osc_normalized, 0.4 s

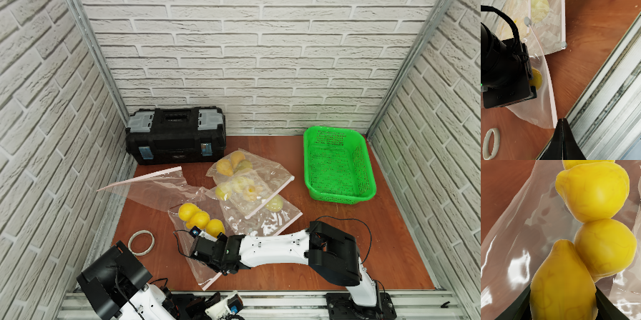R 171 148 36, 46 26 -85, 76 -61 23, 57. L 17 134 72, 74 -27 -62, -64 -55 -53, 0. Camera -127 67 883, 63 -1 -78, -1 -100 0

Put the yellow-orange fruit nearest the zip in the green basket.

[-0.051, -0.048, 0.413, -0.004, 0.005, -0.001, -0.14, 0.000, 0.000, 0.000, 0.000, 0.000, 0.000, 1.00]
